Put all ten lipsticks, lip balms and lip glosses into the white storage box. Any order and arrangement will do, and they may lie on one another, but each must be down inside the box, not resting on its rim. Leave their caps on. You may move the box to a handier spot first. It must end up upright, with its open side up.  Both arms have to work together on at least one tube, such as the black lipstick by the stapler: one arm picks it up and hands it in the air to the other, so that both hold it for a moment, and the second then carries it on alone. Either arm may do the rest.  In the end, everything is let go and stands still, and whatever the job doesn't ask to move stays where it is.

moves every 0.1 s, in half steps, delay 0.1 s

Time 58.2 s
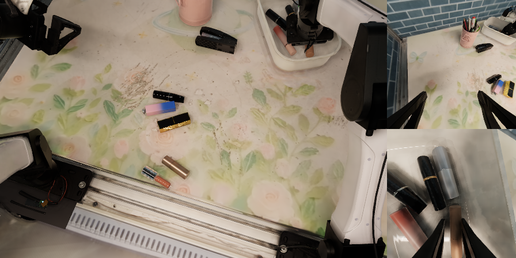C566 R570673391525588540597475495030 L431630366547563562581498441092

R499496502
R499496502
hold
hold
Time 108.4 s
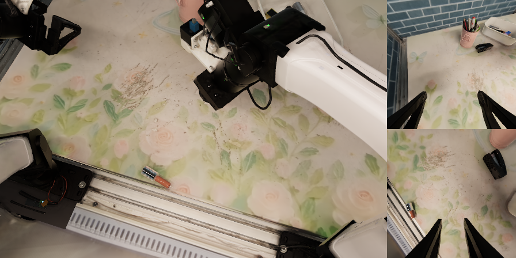C566 R504641329473593527572501569041 L431630366547563562581498441092

R412556389507486504500
R411560391507482504500
R411564391508478506500
R425562410508478506500
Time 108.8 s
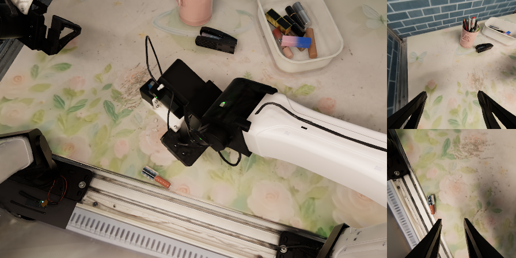C566 R490651307469592523561501579041 L431630366547563562581498441092

R435562430507480504500
R459546468507490502500
R477536492
R493522506
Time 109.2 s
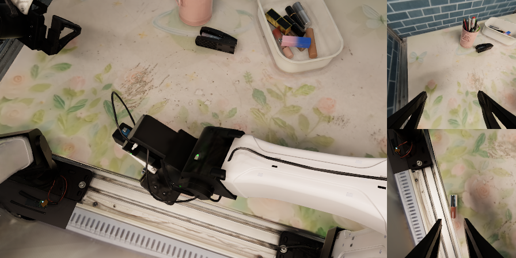C566 R480657295463591520550502586041 L431630366547563562581498441092

R498518507
R504522505503504495500
R505522503500502494500
R504520501500502494500
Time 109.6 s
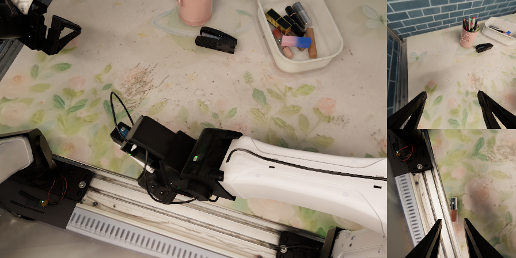C566 R479658295462590522551501586041 L431630366547563562581498441092

R504514501
R502506499
hold
hold
